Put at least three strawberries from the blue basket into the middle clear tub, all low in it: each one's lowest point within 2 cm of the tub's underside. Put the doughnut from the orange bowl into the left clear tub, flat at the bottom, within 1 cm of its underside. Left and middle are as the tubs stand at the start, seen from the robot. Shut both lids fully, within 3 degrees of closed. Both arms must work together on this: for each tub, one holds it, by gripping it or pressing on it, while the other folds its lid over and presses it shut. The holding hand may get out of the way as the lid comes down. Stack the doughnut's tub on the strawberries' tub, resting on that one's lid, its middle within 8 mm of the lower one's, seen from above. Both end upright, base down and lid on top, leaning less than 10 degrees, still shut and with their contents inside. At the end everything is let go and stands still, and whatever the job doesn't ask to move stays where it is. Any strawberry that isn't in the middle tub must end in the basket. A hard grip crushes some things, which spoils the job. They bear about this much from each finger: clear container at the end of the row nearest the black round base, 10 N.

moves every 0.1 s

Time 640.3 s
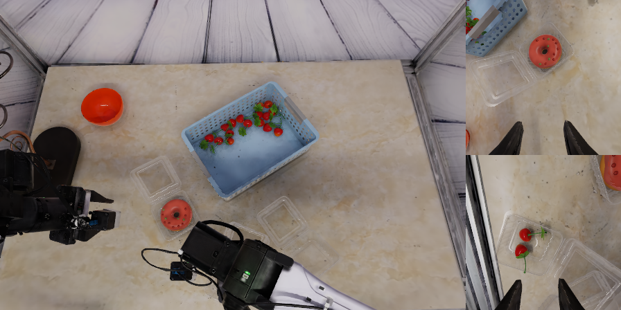C569 R501664253488599503502497600034 L437658280552583518491526404041

R527467538503523498500
R523475531503519498500
R522480533504518499500
R521484535504518499500
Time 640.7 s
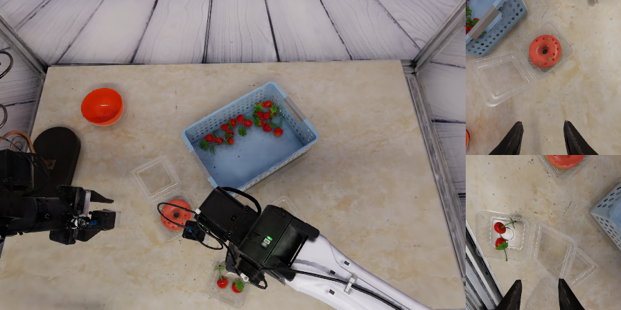C569 R506657264489599508523495597034 L437658280552583518491526404041

R519487535503517499500
R518491538503518499500
R518495540503518499500
R518497536503516499500
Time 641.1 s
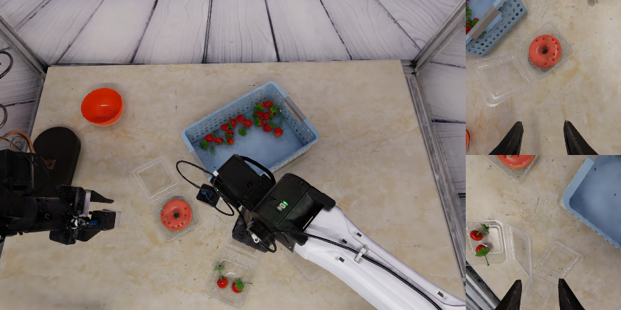C569 R511655276490599511541494591034 L437658280552583518491526404041

R518498538503517499500
R517498540504518499500
R515498538504517500500
R517500540504518500500
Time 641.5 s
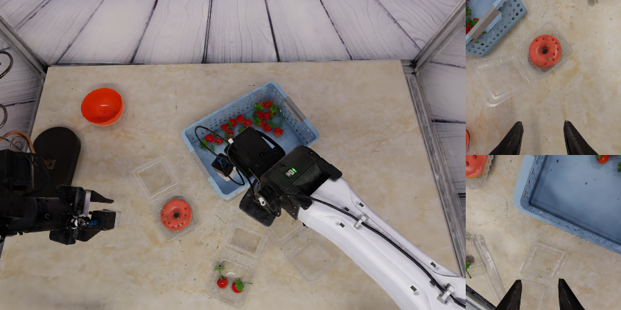C569 R516656288493599514556493582034 L437658280552583518491526404041

R517501542505518500500
R514501540505517500500
R514502542506518500500
R515503543506519500500
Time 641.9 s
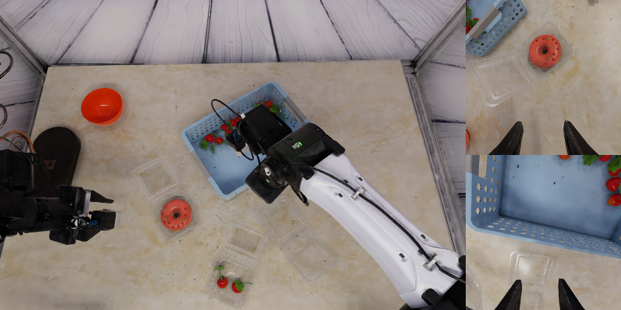C569 R520658298495599516568491573034 L437658280552583518491526404041

R514503541506518500500
R516504543506518500500
R516505544506519500500
R515504542506518500500
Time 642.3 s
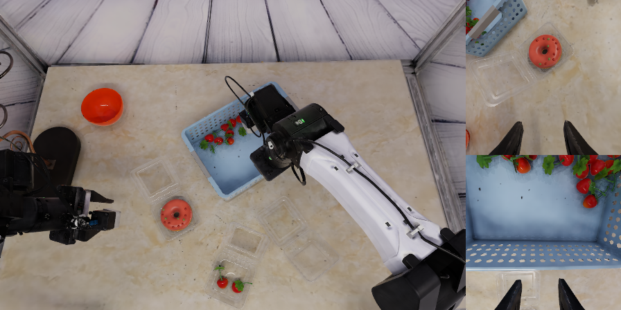C569 R523661310498598519580490559034 L437658280552583518491526404041

R516506543506519500500
R517507543506519500500
R515506540505518500500
R516507538505518499500
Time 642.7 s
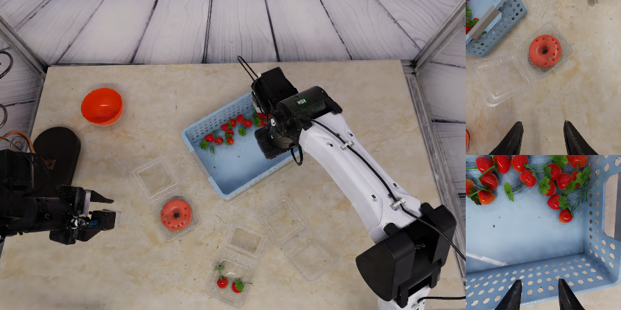C569 R527665324501597524591489541034 L437658280552583518491526404041

R515506533504516499500
R515506527503515498500
R515505522502513498500
R513503514501510498500
